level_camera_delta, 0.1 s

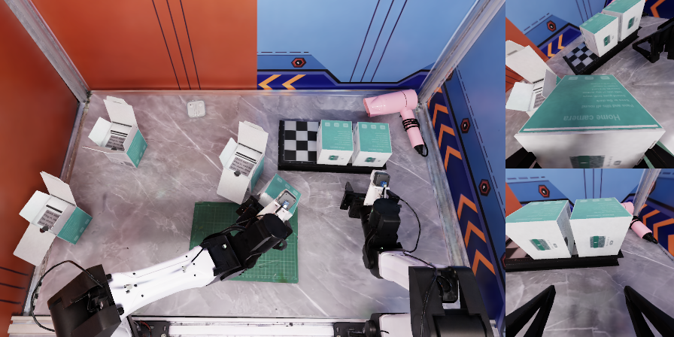R 305 881 366, 9 42 90, 99 3 -11, 94. L 37 807 282, 34 58 74, 76 29 -58, 81. Camera 950, -1 90 44, 100 1 0

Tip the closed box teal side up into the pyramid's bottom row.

R500500500500500500500 L523494530521481477494
